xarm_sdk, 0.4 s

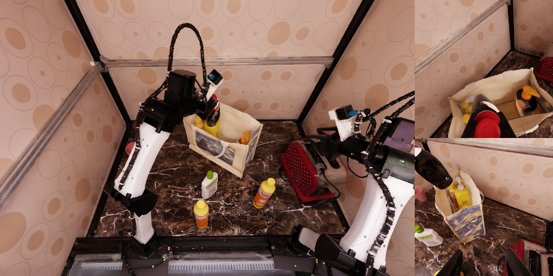R 254 -297 434, 80 45 -40, 49 -87 -1, 51. L 386 35 474, 72 -58 -39, -69 -67 -28, 25. Camera -129 60 881, 64 -1 -77, -1 -100 0
right.set_servo_cartesian([253.5, -296.8, 433.6, -179.1, -66.1, 28.6])
right.set_gripper_position(462)
left.set_servo_cartesian([385.9, 35.2, 474.3, -144.7, -61.3, -77.8])
left.set_gripper_position(221)

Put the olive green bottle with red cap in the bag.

right.set_servo_cartesian([253.6, -296.9, 433.6, -179.2, -66.2, 28.8])
right.set_gripper_position(470)
left.set_servo_cartesian([398.8, 11.2, 455.7, -146.2, -61.4, -81.3])
left.set_gripper_position(0)
